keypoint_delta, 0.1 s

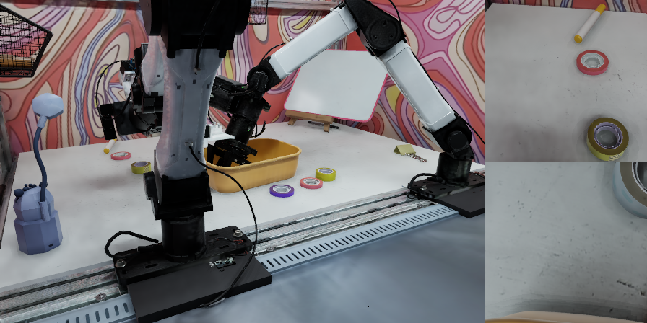R -54 295 758, -40 86 -32, -63 0 78, 49. L -243 178 766, -54 39 74, 81 1 59, 92. Camera 320, 0 32 95, 100 0 0

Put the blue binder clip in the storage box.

R502504503491499509507499493 L500500500500500500500500500
